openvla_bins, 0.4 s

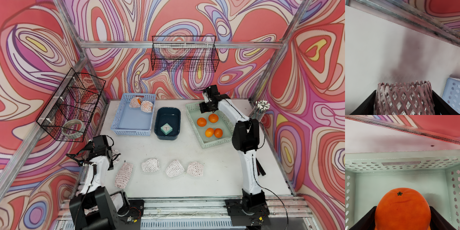R 228 -43 1059, -9 15 98, 98 -18 12, 66. L -367 245 851, -36 32 88, -21 -94 25, 71. Camera 885, 0 -63 -77

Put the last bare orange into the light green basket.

129 135 139 129 128 129 168 126 134 139 129 128 127 171
